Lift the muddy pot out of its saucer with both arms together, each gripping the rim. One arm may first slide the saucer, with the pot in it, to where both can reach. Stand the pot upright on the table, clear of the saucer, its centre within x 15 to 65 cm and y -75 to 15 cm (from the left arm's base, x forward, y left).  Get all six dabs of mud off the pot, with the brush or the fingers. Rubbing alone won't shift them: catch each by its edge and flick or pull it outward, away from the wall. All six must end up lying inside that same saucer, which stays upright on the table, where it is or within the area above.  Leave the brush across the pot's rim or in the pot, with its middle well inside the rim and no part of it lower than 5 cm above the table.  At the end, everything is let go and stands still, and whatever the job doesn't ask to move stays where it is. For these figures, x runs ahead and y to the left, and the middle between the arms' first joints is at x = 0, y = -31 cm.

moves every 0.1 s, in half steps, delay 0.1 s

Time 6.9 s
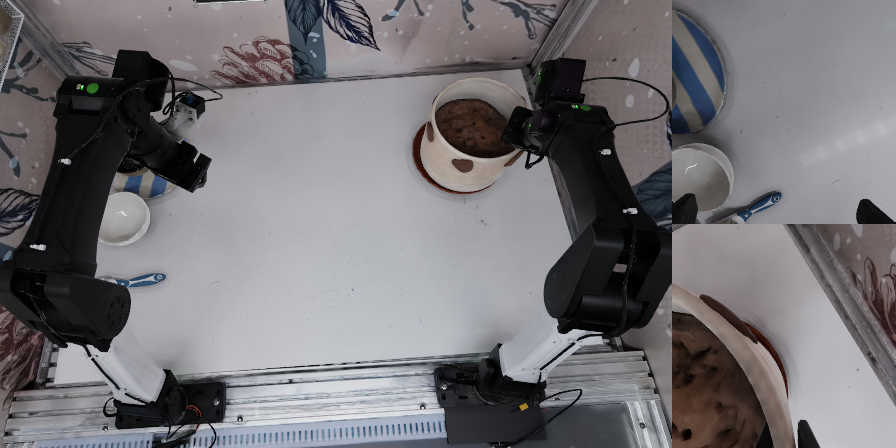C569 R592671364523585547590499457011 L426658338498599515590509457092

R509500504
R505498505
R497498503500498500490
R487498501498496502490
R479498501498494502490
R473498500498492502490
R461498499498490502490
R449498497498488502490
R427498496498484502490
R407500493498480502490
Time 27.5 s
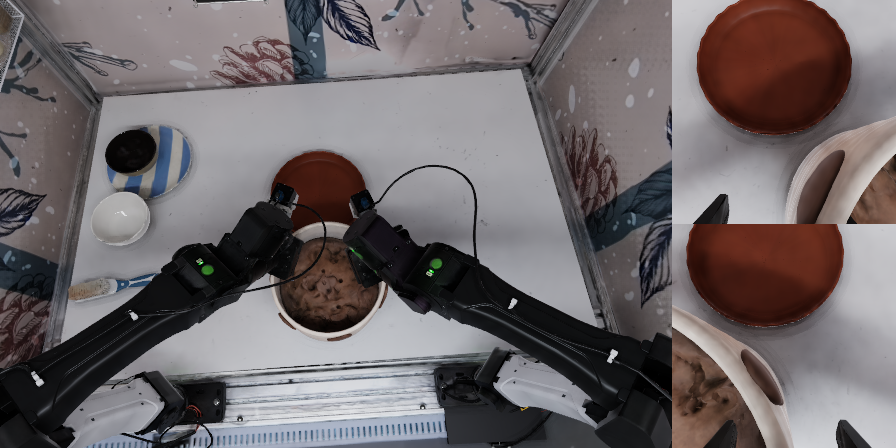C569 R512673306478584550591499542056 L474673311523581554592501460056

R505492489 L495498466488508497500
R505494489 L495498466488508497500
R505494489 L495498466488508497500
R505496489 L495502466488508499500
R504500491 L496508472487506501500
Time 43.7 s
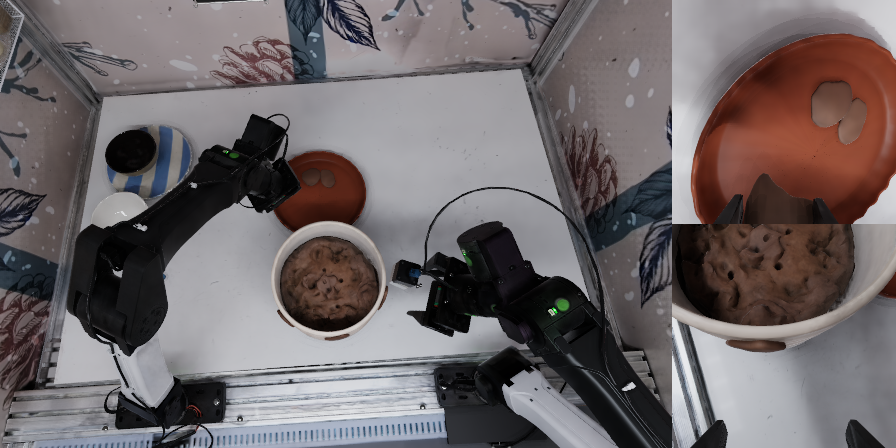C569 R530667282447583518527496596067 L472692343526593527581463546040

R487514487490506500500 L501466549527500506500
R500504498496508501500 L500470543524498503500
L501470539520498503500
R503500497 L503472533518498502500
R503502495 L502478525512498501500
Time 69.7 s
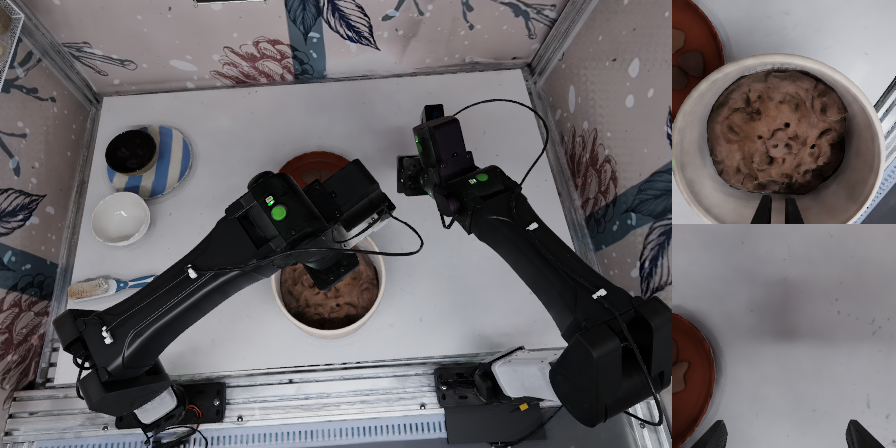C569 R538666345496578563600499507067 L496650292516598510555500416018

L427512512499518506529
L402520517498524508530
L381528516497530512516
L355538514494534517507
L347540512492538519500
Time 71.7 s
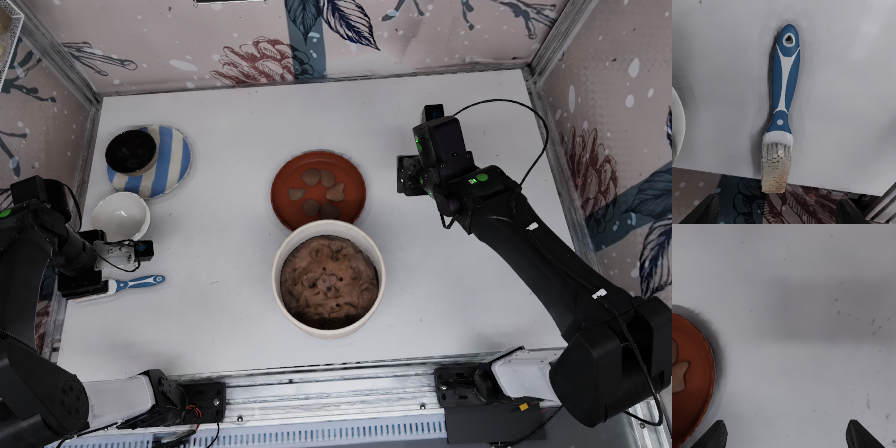C569 R538666345496578563600499507067 L384683295484599498524501403068

L484536500494510501500
L488518499494504501500
L493514494494502501500
L494516488492500498500
L497516487490500498500
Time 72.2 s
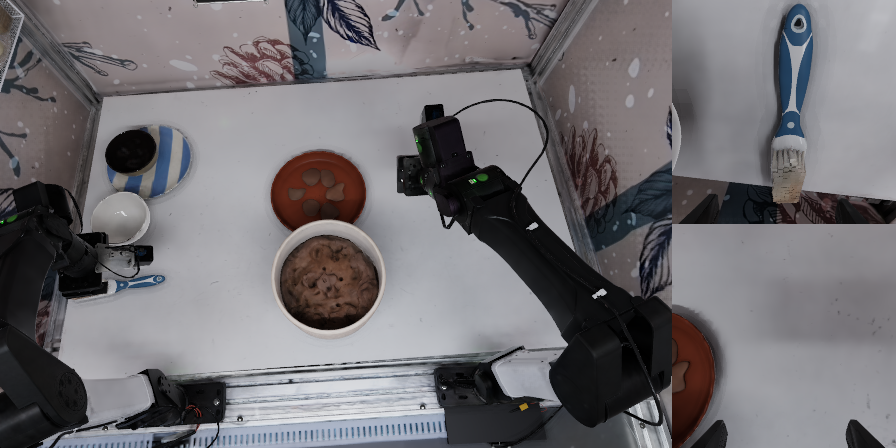C569 R538666345496578563600499507067 L381687297482598500518503402068

L497516487490500498500
L501512488492500498500
L502504490
L501500494
L501498496
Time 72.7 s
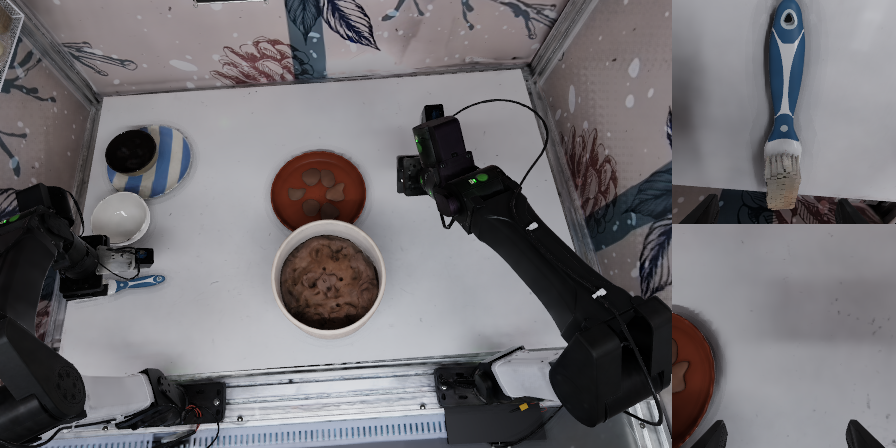C569 R538666345496578563600499507067 L381689295483598497518500402068

hold
hold
hold
hold
hold
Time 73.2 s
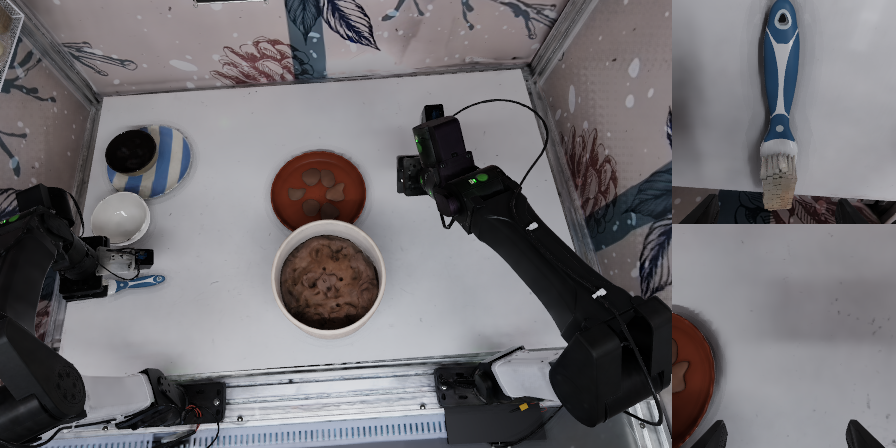C569 R538666345496578563600499507067 L381689295483599496518499402068

hold
L497528497
L493558494
L491574494500500498493
L487574501502500500493
L482564514505500503488
L481560518507502504492
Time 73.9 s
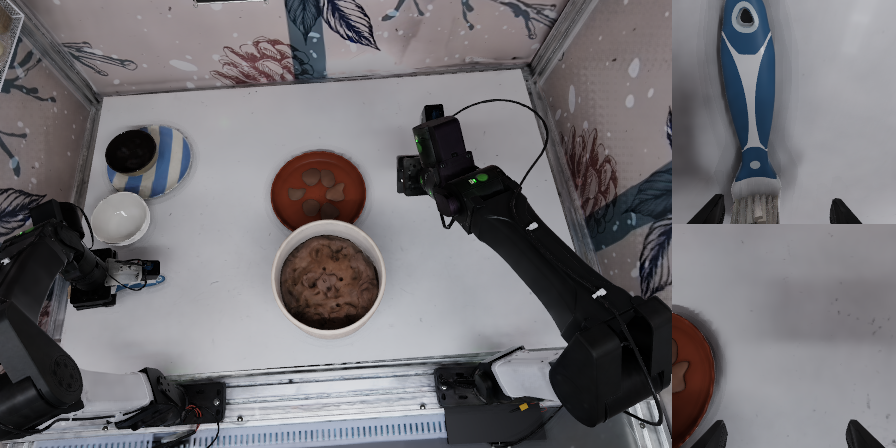C569 R538666345496578563600499507067 L381700291485599492519495402059

L484542517507502504500
L489522514507502504500
L493504515507502504493
L495498511505500503493
L496500507504500501486
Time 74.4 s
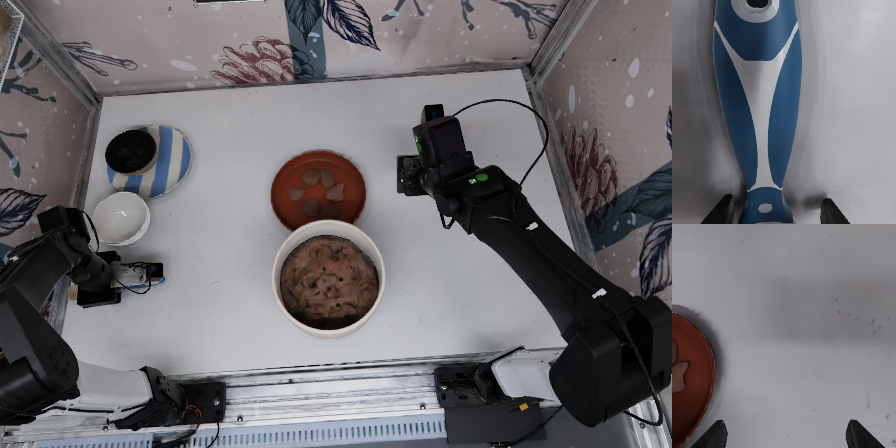C569 R538666345496578563600499507067 L379706292484599494519497402049

L499500506504500501486
L499500506504500501486
L499500504502500500486
L499500504502500500486
L499502504502500500486
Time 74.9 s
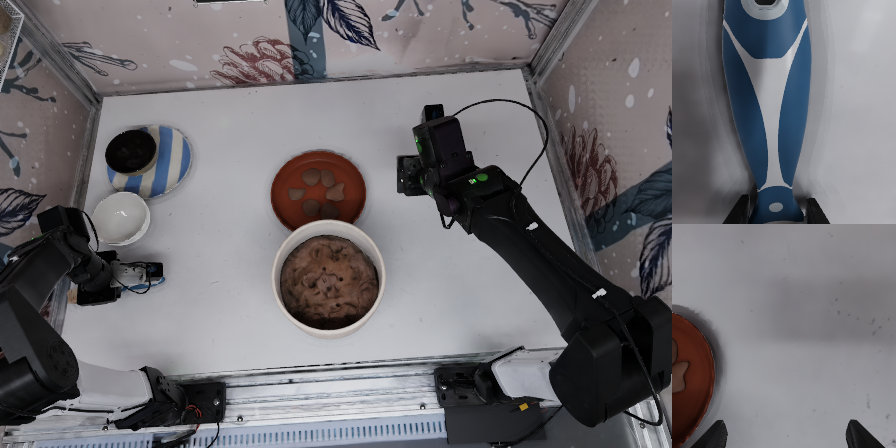C569 R538666345496578563600499507067 L379706293484599494519497402033

L499502504502500500493
L499502504502500500493
L499480504502500500493
L500456502
L499434504
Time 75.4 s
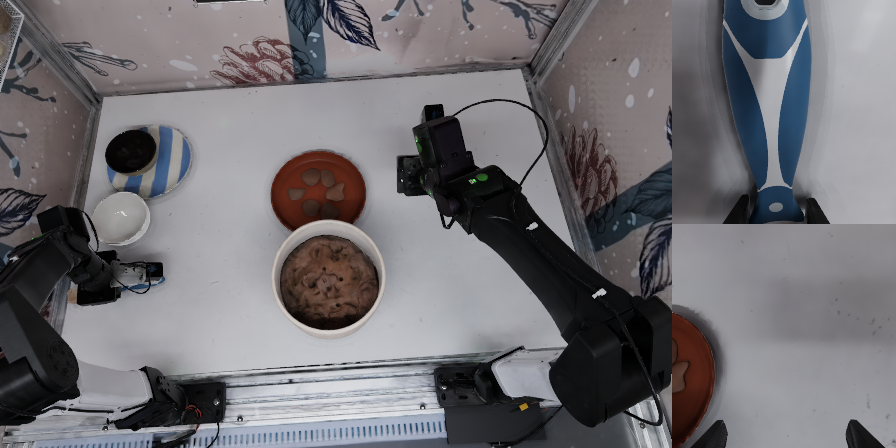C569 R538666345496578563600499507067 L379706293484599494519497402033

L499416506
L499434506
L503460497
L506482491
L506486493
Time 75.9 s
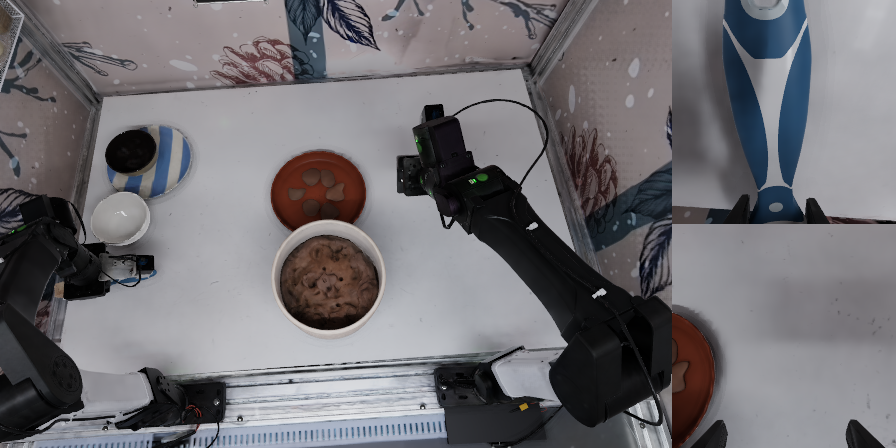C569 R538666345496578563600499507067 L378697294483598496519499402033

L502486498
L500486500
L499486504
L499488506
L499492504
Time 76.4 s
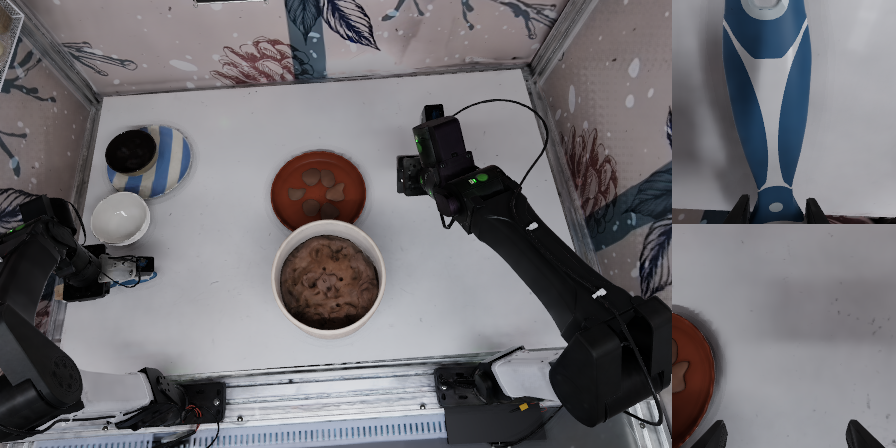C569 R538666345496578563600499507067 L379696293484599494519497402033

L500496502
hold
hold
hold
L523486505500498498490
L547474509500494498490
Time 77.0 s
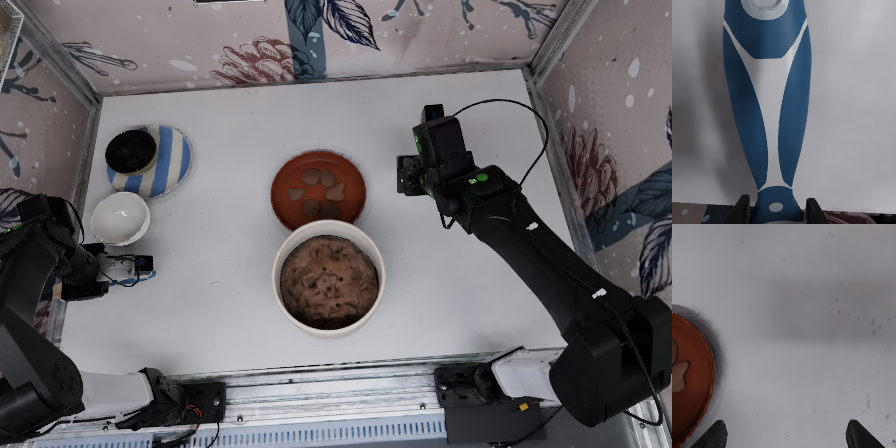C569 R538666345496578563600499507067 L379695293484599495519498402033

L586450511501490496490
L616434512501484496490
L634426506501478494490
L640426499502474492490
L638428490502470490490
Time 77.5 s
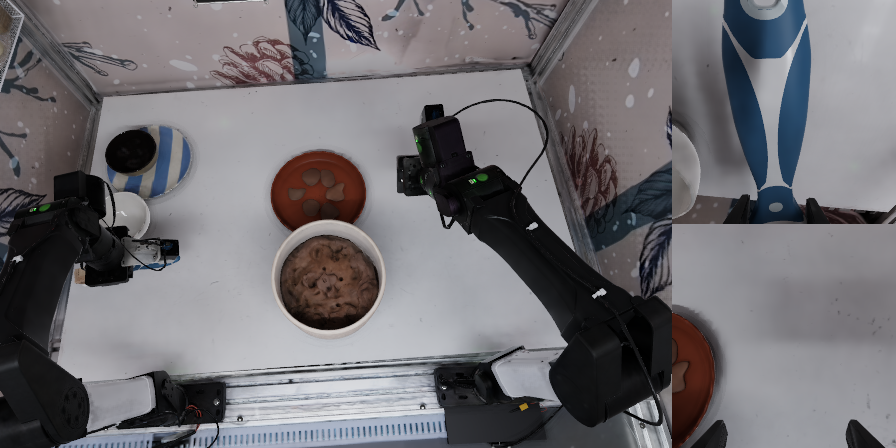C569 R538666345496578563600499507067 L398683299485599499518502402033

L636428488504470491490
L635428486507470489490
L635430486509470488490
L633432485509472486490
L632434487511474486490
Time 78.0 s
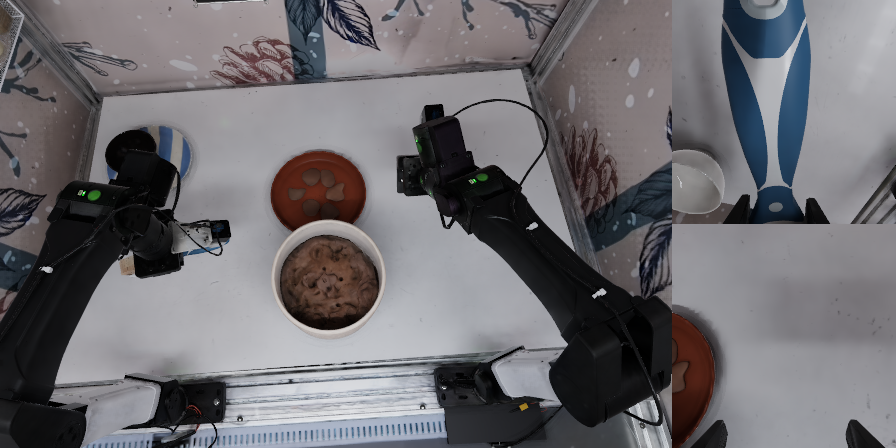C569 R538666345496578563600499507067 L427667300491599507524509403033

L636438488512478484490
L638444488510480484490
L640456489506482483490
L641462491506482483490
L645472492503478480490
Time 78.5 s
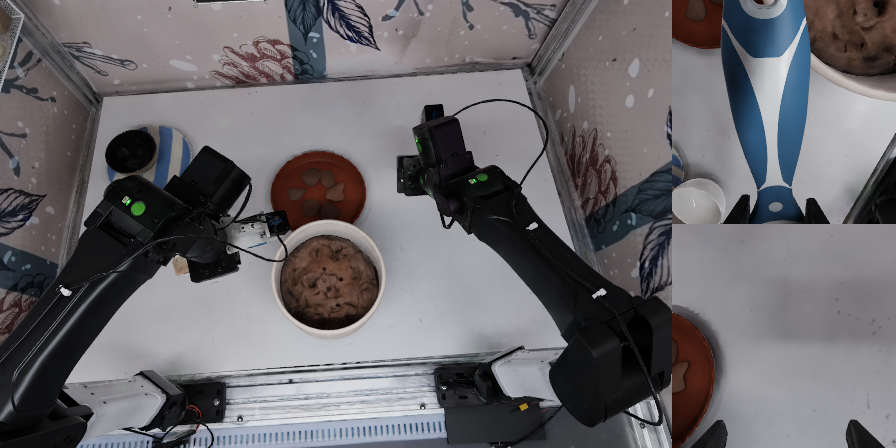C569 R538666345496578563600499507067 L456652297502599517528516405033

L650476491499474479490
L650494491490464479490
L652510490482456480490
L627522490477454483490
L605528489476456486490
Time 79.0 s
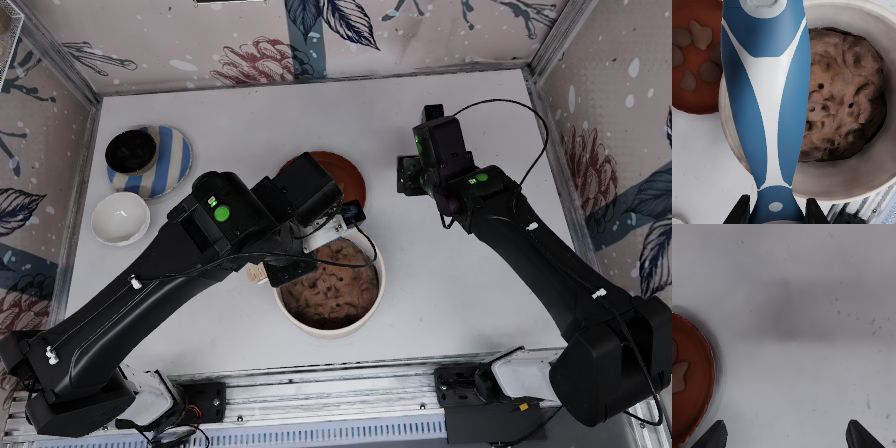C569 R538666345496578563600499507067 L486646295514598516540509409033

L561522493483468492490
L531516497491478496490
L514512501496486499490
L512512503498492500490
L513512505
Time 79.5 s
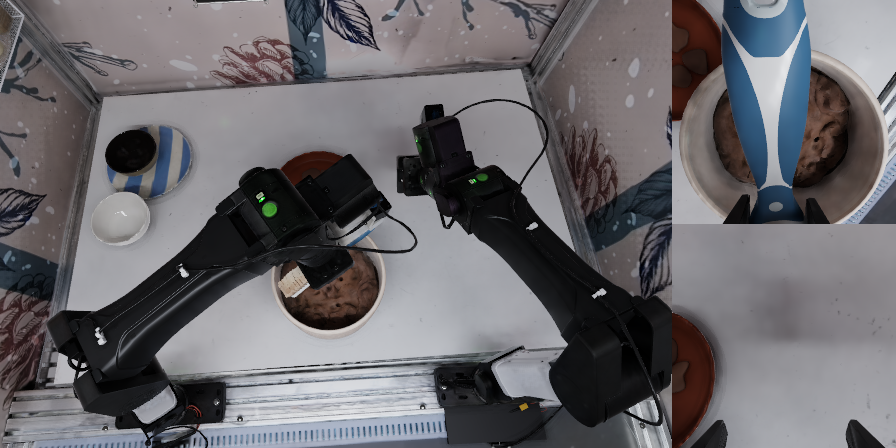C569 R538666345496578563600499507067 L494648293516598510554500416033

L513512505
L513512505
L513510505
L509508504
L505504503
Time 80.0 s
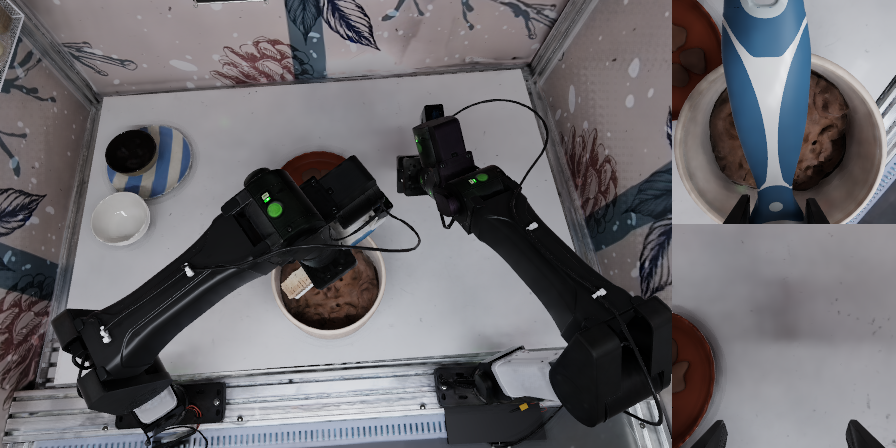C569 R538666345496578563600499507067 L496649293516598510555500417033

hold
hold
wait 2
L498524502
L498548502
L496572499
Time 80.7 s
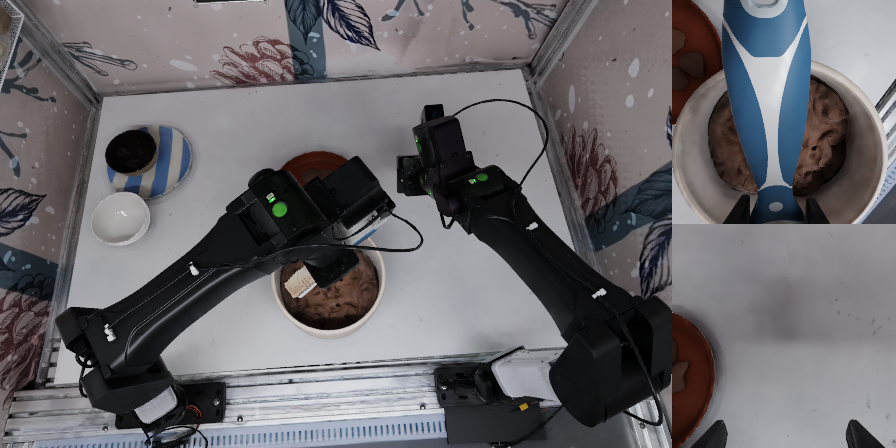C569 R538666345496578563600499507067 L496652294516598510555499417033

L498568502
L503544505509500490490
L506528508509500488490
L508522510509500488490
L505526507509500490490
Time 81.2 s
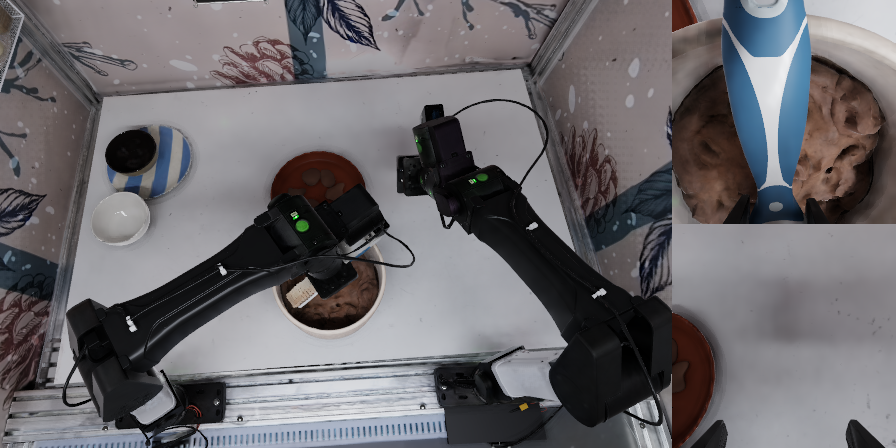C569 R538666345496578563600499507067 L495668293512599507555499417033

L501514504506500491490
L499498504506500491490
L498488502505500495490
L496488501
L494488499503500497523
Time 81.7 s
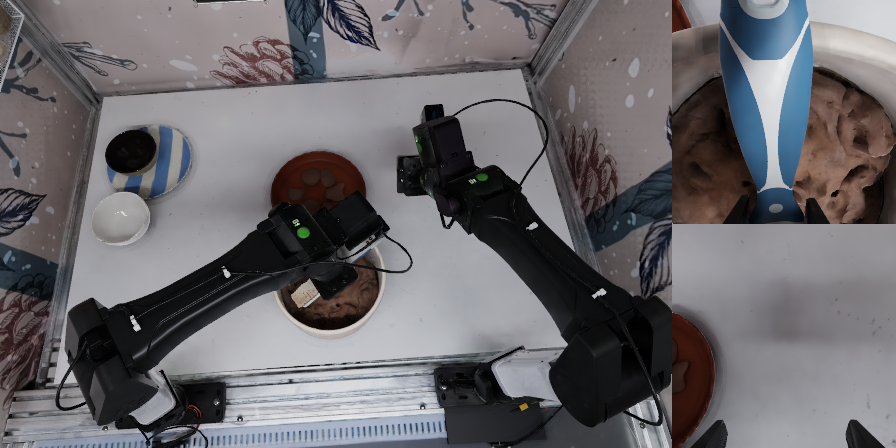C569 R538666345496578563600499507067 L497672294515598509555499417033

L492488498503500497523
L492490498502500498516
L492492498
L494474499
L494454499
